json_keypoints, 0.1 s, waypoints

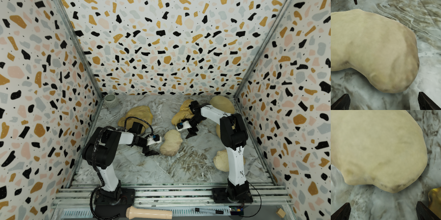R 369 -85 40, -17 48 -86, 93 37 3, 82. L 268 92 32, 0 -81 -59, -100 -1 1, 83. Camera -127 62 878, 64 -2 -77, -1 -100 2
{"right": {"points": [388.6, -143.5, 143.3, 321.2, -104.4, 38.8, 415.9, -66.5, 41.7]}, "left": {"points": [267.4, 189.0, 102.2, 216.3, 91.5, 32.2, 318.9, 92.2, 31.4]}}

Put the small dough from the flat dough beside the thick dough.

{"right": {"points": [386.0, -143.6, 102.7, 316.0, -107.4, -1.1, 410.4, -69.6, -1.8]}, "left": {"points": [266.1, 187.9, 91.4, 216.2, 90.1, 21.0, 318.7, 91.2, 21.4]}}
